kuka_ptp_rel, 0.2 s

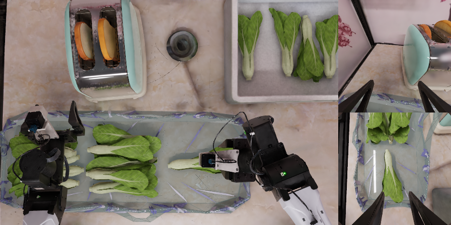R joints 22 96 74 -57 -27 -63, 283 -105 127, -2 48 -88, 100 -2 -4, 52. L joints 2 82 32 28 -3 -3, 410 328 145, 93 9 -36, 10 -99 2, 94. Camera 366 10 953, 4 3 -100, 0 -100 -3

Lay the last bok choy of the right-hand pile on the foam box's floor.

R: PTP_REL {A1 0.35, A2 0.07, A3 -0.08, A4 -0.16, A5 -0.06, A6 -0.21}
R: GRIP(51.6)
